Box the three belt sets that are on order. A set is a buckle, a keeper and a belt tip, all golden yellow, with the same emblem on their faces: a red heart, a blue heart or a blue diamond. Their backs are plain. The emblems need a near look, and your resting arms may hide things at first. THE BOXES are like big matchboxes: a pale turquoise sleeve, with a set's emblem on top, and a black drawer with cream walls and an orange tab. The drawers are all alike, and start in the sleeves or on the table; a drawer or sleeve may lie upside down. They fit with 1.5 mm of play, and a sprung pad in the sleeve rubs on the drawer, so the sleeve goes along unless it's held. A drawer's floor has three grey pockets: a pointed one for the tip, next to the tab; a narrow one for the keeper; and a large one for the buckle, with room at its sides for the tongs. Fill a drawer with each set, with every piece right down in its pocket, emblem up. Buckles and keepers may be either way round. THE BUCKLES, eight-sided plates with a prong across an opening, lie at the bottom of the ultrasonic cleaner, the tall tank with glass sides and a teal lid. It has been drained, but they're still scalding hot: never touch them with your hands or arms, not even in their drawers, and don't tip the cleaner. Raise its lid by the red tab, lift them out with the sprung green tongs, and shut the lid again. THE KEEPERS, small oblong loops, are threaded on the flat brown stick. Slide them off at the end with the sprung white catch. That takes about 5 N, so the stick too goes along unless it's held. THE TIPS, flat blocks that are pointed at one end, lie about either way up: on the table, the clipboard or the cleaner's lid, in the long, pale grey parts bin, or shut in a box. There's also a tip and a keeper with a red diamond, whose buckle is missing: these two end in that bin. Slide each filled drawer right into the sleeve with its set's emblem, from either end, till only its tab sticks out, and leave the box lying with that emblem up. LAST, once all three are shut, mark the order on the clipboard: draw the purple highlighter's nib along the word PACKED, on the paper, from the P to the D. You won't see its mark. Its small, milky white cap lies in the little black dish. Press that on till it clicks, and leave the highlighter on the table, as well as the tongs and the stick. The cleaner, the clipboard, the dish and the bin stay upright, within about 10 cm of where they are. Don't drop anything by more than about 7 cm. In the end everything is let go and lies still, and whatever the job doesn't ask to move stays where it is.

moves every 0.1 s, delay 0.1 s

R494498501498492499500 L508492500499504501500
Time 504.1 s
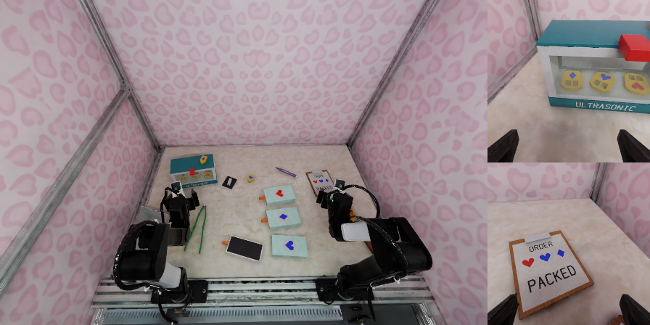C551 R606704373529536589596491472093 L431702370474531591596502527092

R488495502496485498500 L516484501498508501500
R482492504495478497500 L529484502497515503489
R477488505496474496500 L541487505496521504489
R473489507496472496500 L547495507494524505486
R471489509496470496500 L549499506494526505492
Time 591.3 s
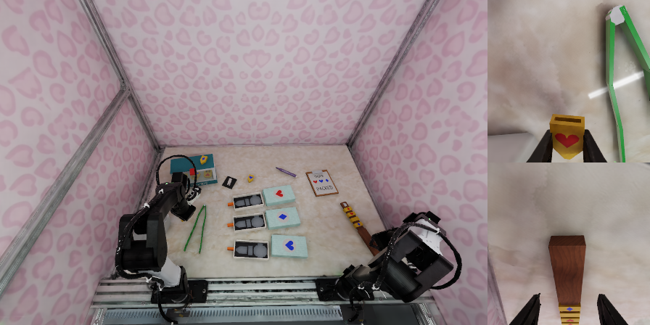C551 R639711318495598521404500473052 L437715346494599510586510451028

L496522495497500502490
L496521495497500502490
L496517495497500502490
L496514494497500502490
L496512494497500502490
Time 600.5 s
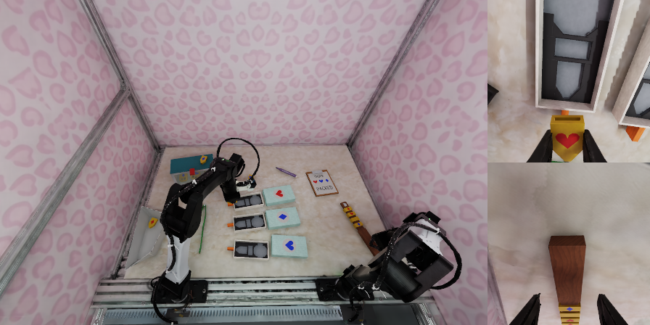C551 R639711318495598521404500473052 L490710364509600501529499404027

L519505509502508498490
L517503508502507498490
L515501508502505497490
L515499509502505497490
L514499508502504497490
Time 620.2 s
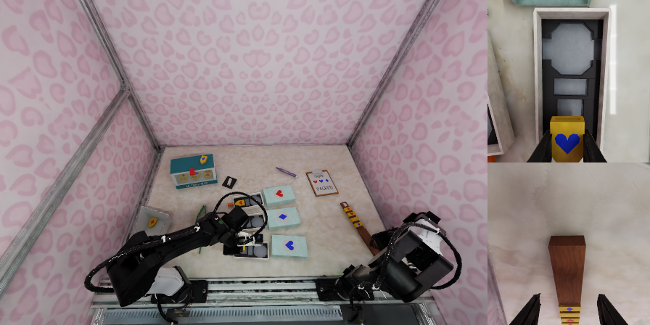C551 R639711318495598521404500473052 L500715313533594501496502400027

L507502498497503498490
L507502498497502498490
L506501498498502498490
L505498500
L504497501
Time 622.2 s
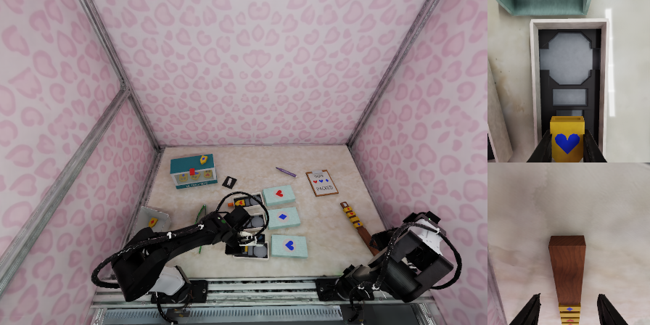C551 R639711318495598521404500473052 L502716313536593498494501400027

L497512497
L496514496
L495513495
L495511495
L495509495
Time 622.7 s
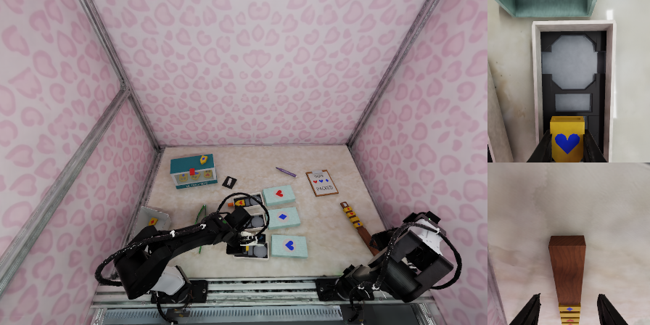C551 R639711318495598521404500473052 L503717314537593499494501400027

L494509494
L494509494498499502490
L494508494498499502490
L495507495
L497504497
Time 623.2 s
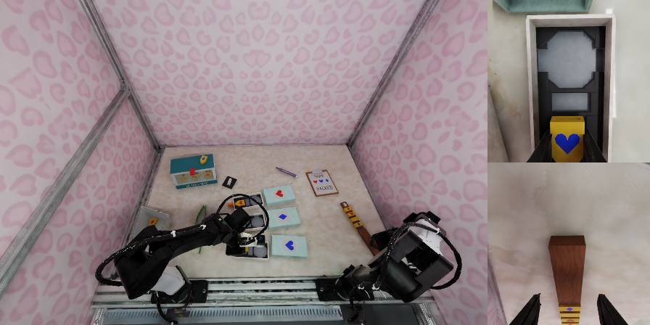C551 R639711318495598521404500473052 L502719313536593498493501400027

L498502499
hold
hold
hold
L500501500
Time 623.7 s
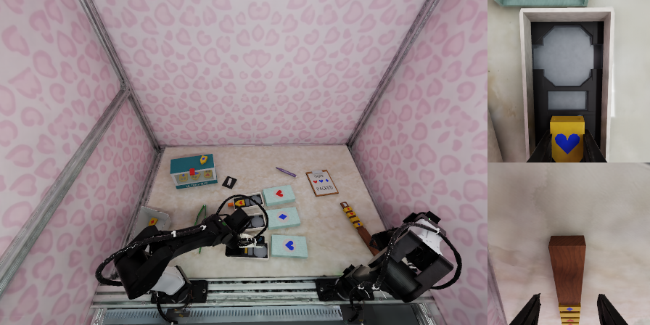C551 R639711318495598521404500473052 L502720312536593498494500400027

L499502500
L499504500
L500504500
L500504501
L501504501
L500503501
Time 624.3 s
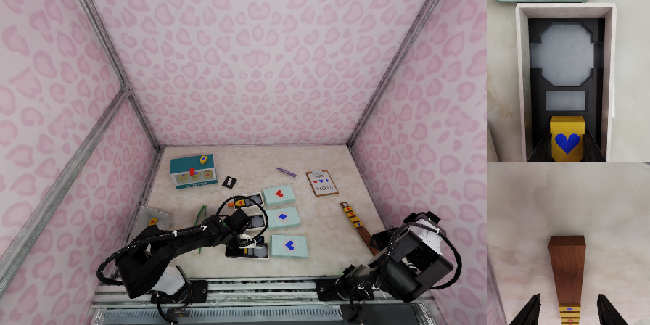C551 R639711318495598521404500473052 L502721312536593498494500400027

L500503500
L499503500
L499503500
L499503500
L499503500
L499503500
L499503500
L499503500
L499503500
L499503500
L499503500
L499503500
L498498500
L498494500
L498489499
L498484499
L498488499
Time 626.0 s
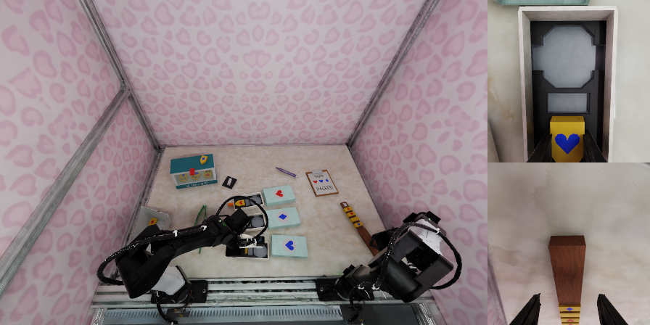C551 R639711318495598521404500473052 L502721312536593498494500400027

L499491500
L502493502
L502496503
L502496503
L502496502
L501496502
L501496502
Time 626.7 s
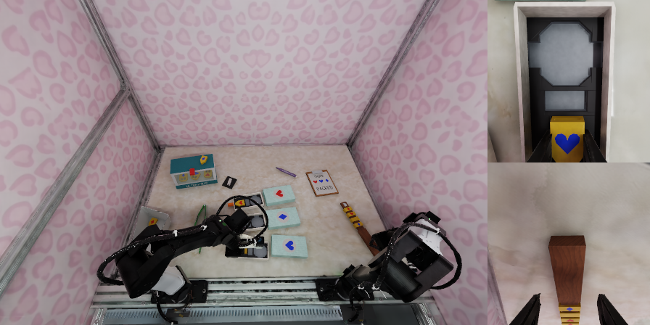C551 R639711318495598521404500473052 L502721312535594497494499400027

L501496502
L501496501
L501496502
L501496502
L500496501
L501496501
L501496501
L500497501
L501497501
L501497502
L501498502
L501498502
L501498502
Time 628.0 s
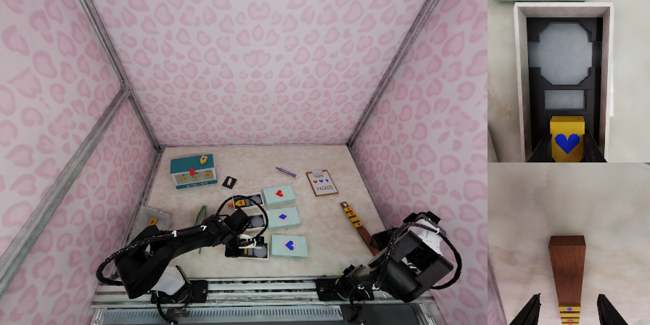C551 R639711318495598521404500473052 L502720312535594497494499400027

L501498502
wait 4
L500501501
L499501502
L499503502
L500504501
L500505501
L500506501
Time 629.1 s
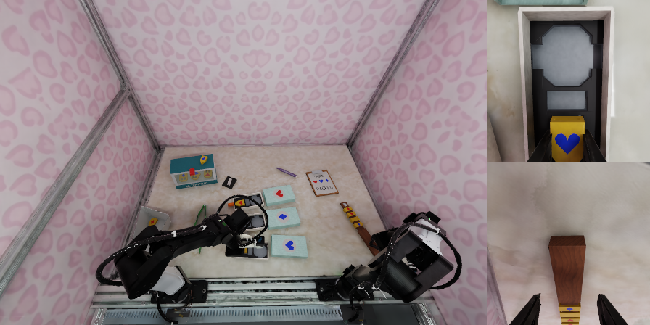C551 R639711318495598521404500473052 L502720312535594498494500400027

L500506501
L500506501
L499507500
L499507500
L498507499
L497506498
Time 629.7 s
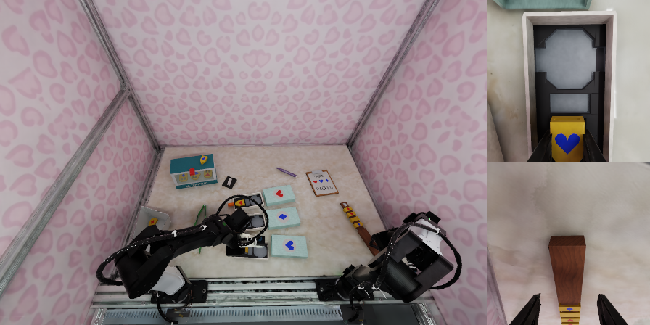C551 R639711318495598521404500473052 L503720313536593499494501400027

L497505498
L497504498
L498503498
L498503498
L498503498
L498502498
L498502498
L498502498
L498502498
L498502498
L498502498
L498502498
L498498498
L498494498
L497489498
L497484498
L497487498
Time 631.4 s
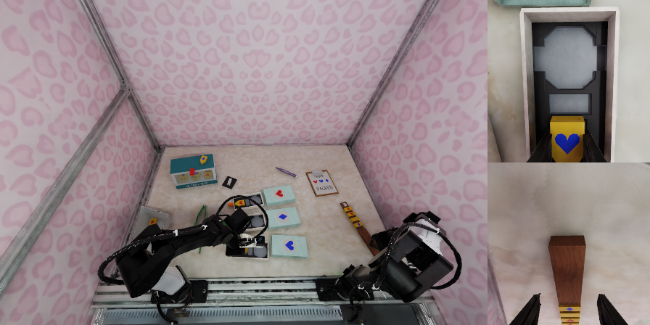C551 R639711318495598521404500473052 L502721313536593498494500400027

L500491499
L503493502
L504496503
L504496503
L504496503
L503496502
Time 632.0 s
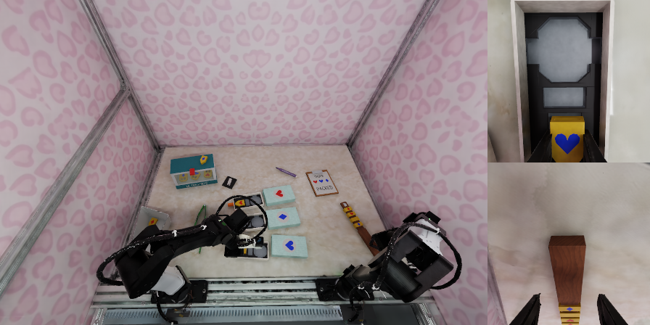C551 R639711318495598521404500473052 L501721312534594497494499400027

L503496502
L503496502
L503496502
L502496501
L502497501
L502497501
L502497501
L502497501
L502497501
L502497501
L501497501
L502497501
L501497501
L501498501
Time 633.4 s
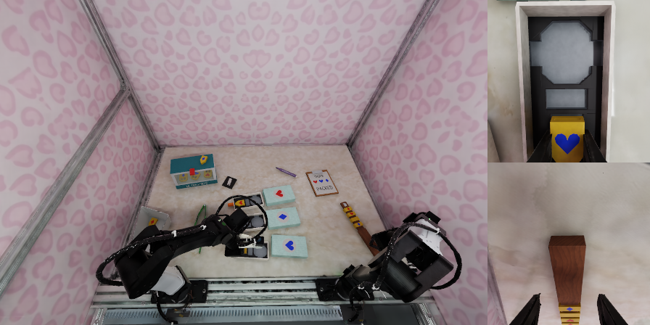C551 R639711318495598521404500473052 L501720312535594498494500400027

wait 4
L500501498
L501501498
L501503498
L501504499
L501505499
L501506499
L501506499
L500507499
L500507499
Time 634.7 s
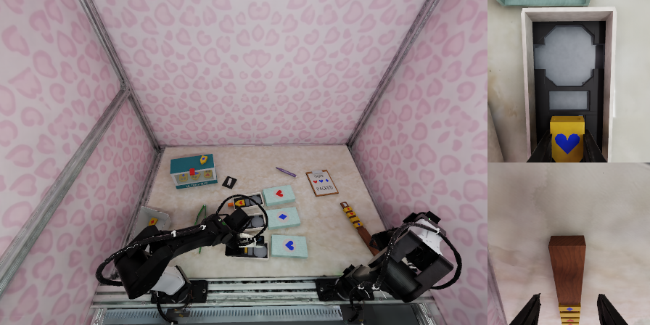C551 R639711318495598521404500473052 L502720313536593498494501400027

L499507498
L499507498
L499507498
L498507497
L497507497
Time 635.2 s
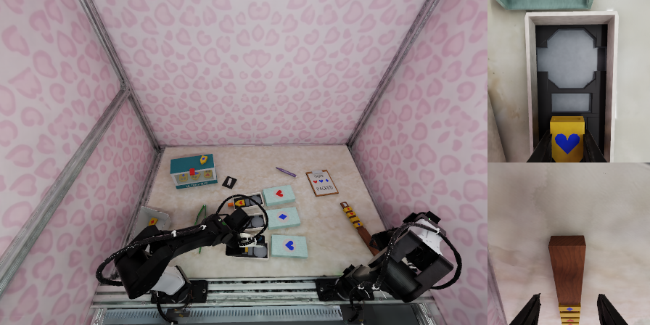C551 R639711318495598521404500473052 L503720313537593499494501400027

L497506497
L498504498
L498503499
L498503499
L498502499
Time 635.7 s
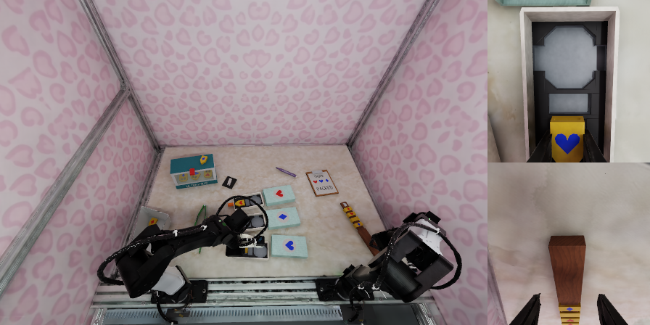C551 R639711318495598521404500473052 L502721313536593499494501400027

L498502499
L498502499
L498502499
L498502499
L498502499
L498502499
L498502499
L498498499
L498493499
L498489498
L497484498
L498487498
L499491499
L501494501
L503496502
L503496502
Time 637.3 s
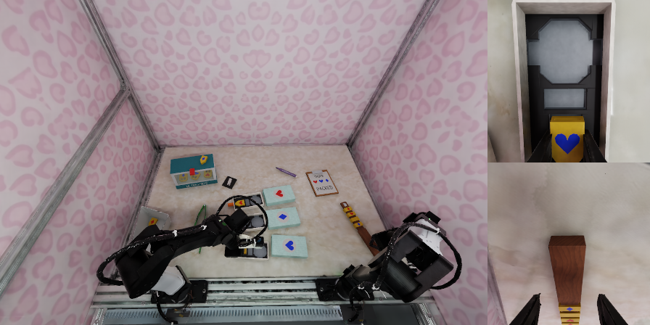C551 R639711318495598521404500473052 L501721312534594497494499400027

L503496502
L503496502
L503496502
L503496502
L503496502
L503496502
L502496502
L502496502
L501496502
L501497501
L501497501
L501497501
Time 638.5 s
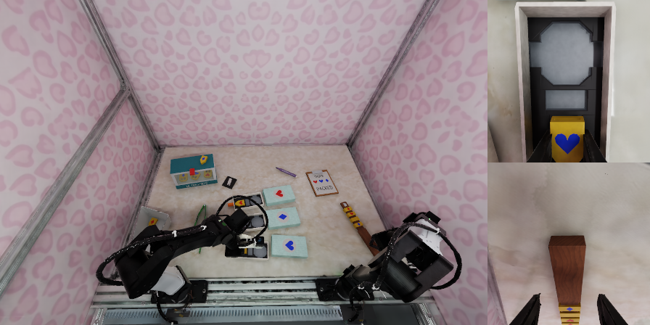C551 R639711318495598521404500473052 L501720312535594498494500400027

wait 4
L501500501
hold
hold
hold
L501502501
L501503501
L501504500
L501506500
L501506500
L500506500
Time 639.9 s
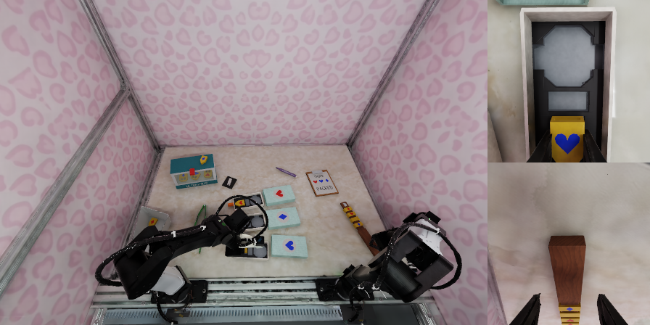C551 R639711318495598521404500473052 L502720312536593499494501400027

L499506499
L498507498
L498507498
L498507498
L498506498
L498505498
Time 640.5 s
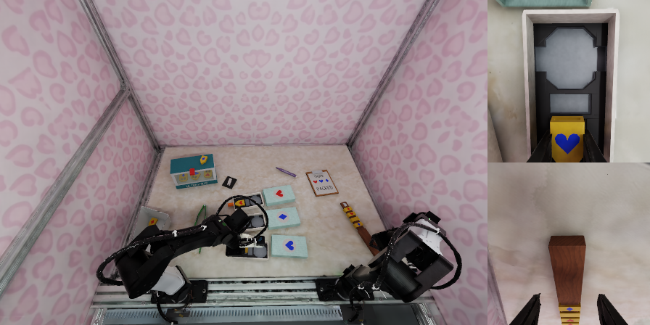C551 R639711318495598521404500473052 L502720313536593499494501400027

L498503498
L498503498
L498503498
L498503498
L498503498
L498503498
L499503498
L499503498
L498503498
L498502498
L498498498
L498494498
L497489499
L496484499
L497488498
L500491500
L503494503
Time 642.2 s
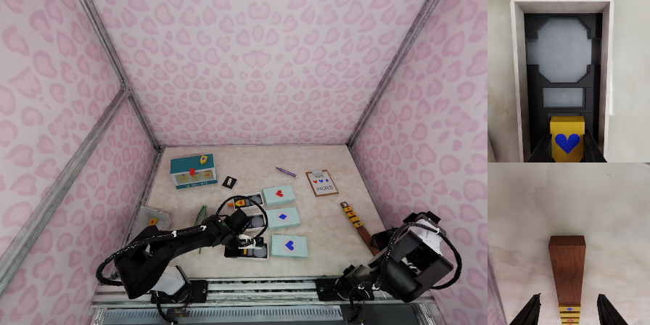C551 R639711318495598521404500473052 L501721311534594497494499400027

L504496503
L504496503
L503496503
L502497502
L502497502
L502497501
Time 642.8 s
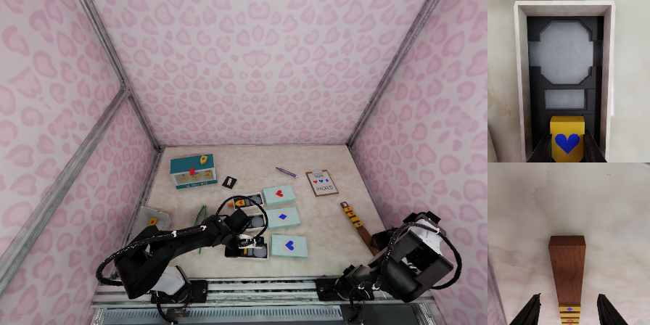C551 R639711318495598521404500473052 L501721312535594498494499400027

L501497501
L501497501
L501497501
L501497501
L501497501
L501497501
L501497501
L501497501
L501497501
L502498501
L502499502
L502499501
L502499501
L502500501
L502501501
L502503501
L502504501
L502504501
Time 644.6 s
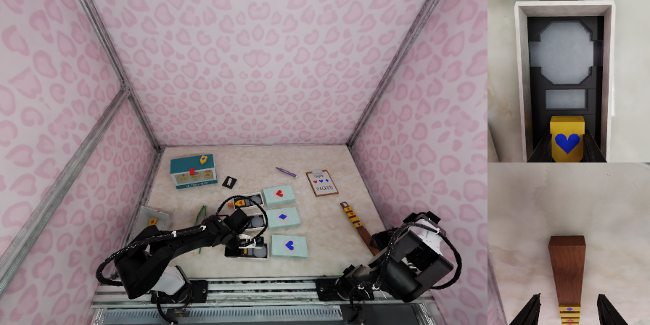C551 R639711318495598521404500473052 L501720312535594498494500400027

L501504501
L501504500
L501504500
L500505499
L499504499
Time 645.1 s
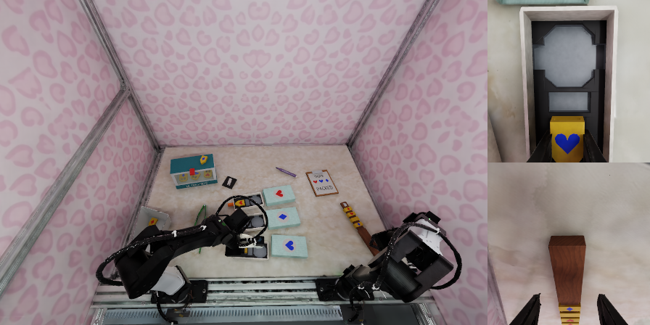C551 R639711318495598521404500473052 L502720313536593498494501400027

L499503499
L498503498
L498503498
L498503498
L498503498
L498503498
L498503498
L498498498
L498494498
L498489497
L498484496
L498487496
L500491498
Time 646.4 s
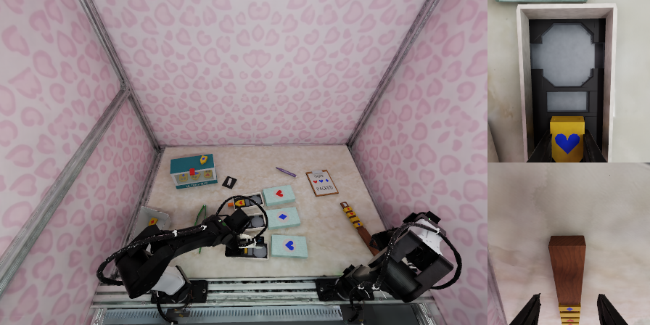C551 R639711318495598521404500473052 L501721312535594497494499400027

L504493502
L504496503
L504496503
L504496502
L504496501
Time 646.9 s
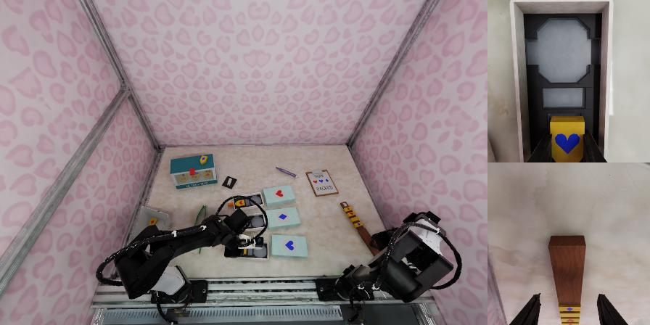C551 R639711318495598521404500473052 L501721311534594497494499400027

L504496502
L503496502
L503496502
L503496502
L503496502
L503496502
L502497501
L501497501
L501497501
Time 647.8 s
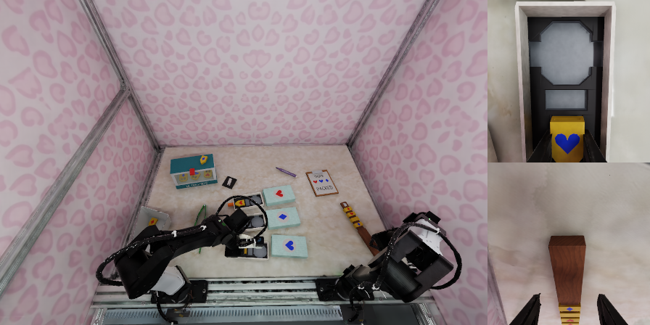C551 R639711318495598521404500473052 L501720312535594497494499400027

L501497501
L501497501
L501497501
L500498501
hold
hold
hold
L499500502
L498501503
L498501503
L499501502
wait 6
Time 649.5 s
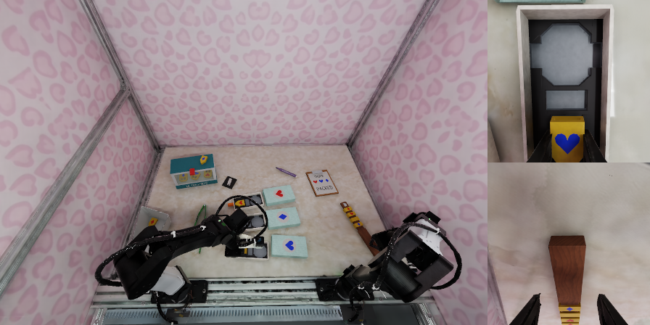C551 R639711318495598521404500473052 L501720312535593498494500400027

L498502501499499501490
L498503501
L498503500
L498503499
L498503499
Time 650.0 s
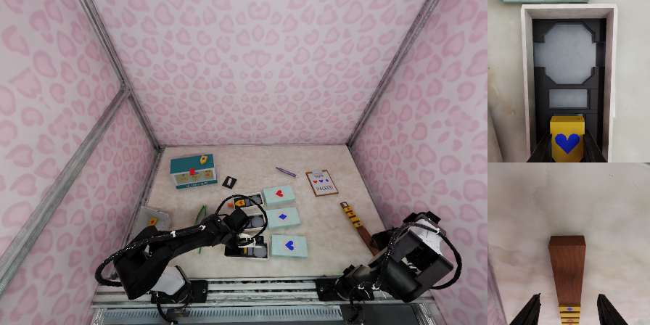C551 R639711318495598521404500473052 L501720313536593498494500400027

L498503499
L499503499
L499503498
L499503498
hold
hold
hold
L500501498
L501501497
L501501497
L500501498
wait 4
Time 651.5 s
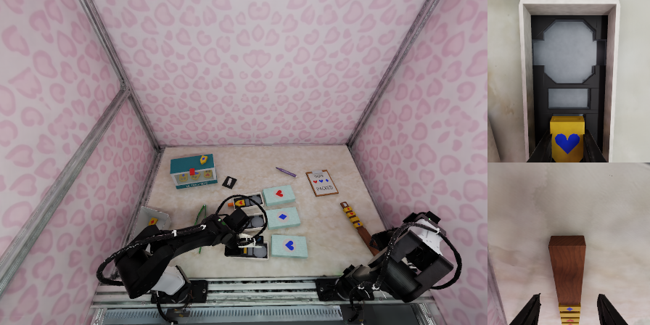C551 R639711318495598521404500473052 L501721312535594498495499400027

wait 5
L500501498500501500490
L501501498
L501500498
hold
hold
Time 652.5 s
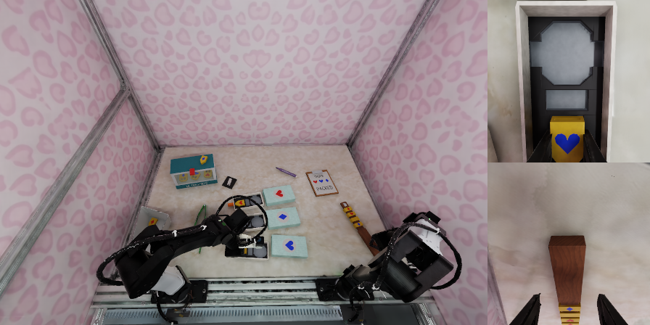C551 R639711318495598521404500473052 L501721312535594497494499400027

hold
L499500500500501500514
L499500500500501500507
L499500500500501500505
hold
hold
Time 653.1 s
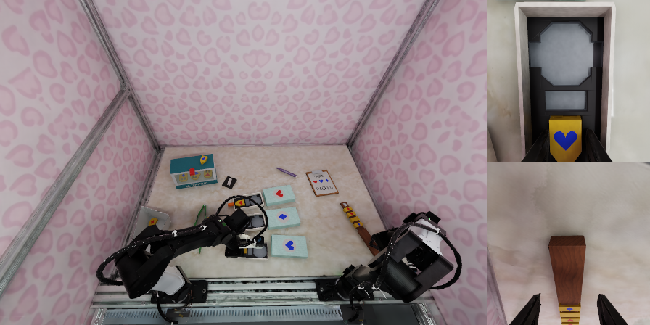C551 R639711318495598521404500473052 L501721312535594497494499400034

hold
hold
hold
hold
hold
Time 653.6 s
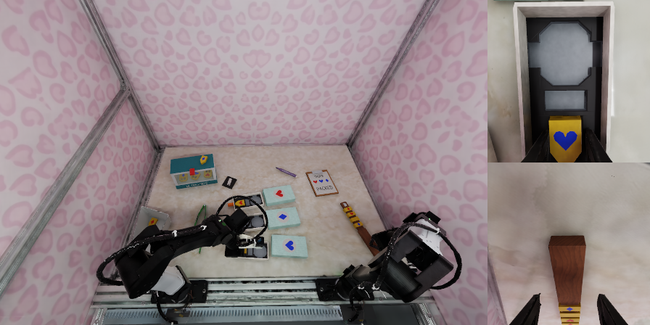C551 R639711318495598521404500473052 L501721312535594497493499400034

hold
L500495499
L500490499
L500474499
L500458500
L498441513502495498500
L493434522502491497500
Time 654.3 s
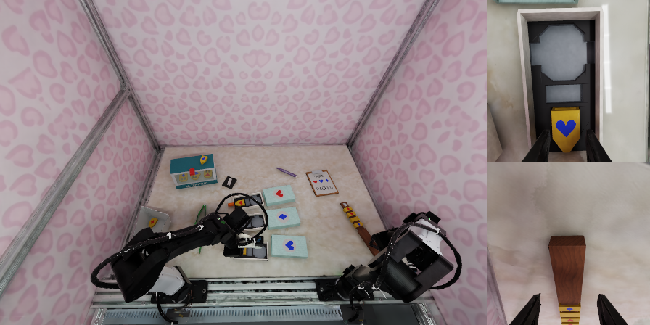C551 R639711318495598521404500473052 L501714311534594496493499400034

L485435526501488498500
L480438525500487499500
L479440525499487499500
L479441527500486499500
L476447534500484498505
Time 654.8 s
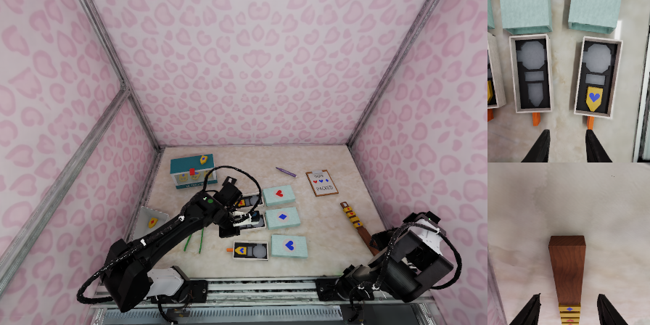C551 R639711318495598521404500473052 L496690324537593507510503401034

L474456539500482497505
L475472540499481497505
L479482538499482496500
L484487534500485496500
L485488537502484495500
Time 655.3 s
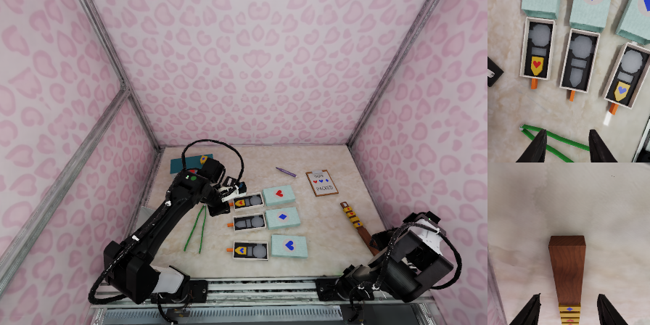C551 R639711318495598521404500473052 L486677340536592517534504406040

L485487541503483494500
L487487542504484494500
L487486546505483493500
L487486548506483493500
L487486547507483493500
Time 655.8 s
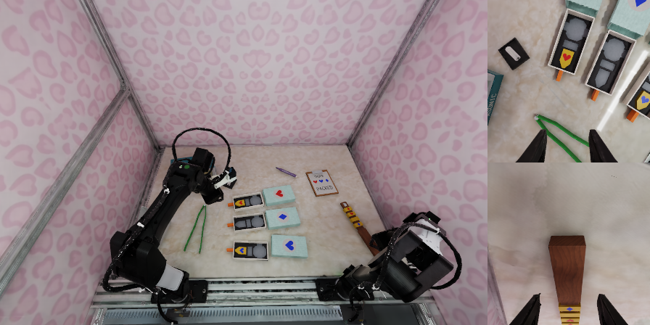C551 R639711318495598521404500473052 L478677352534591524552503415040

L487487549507482494505
L486487551508482494505
L486486550508482494500
L482487552508481494500
L481486553508480495500
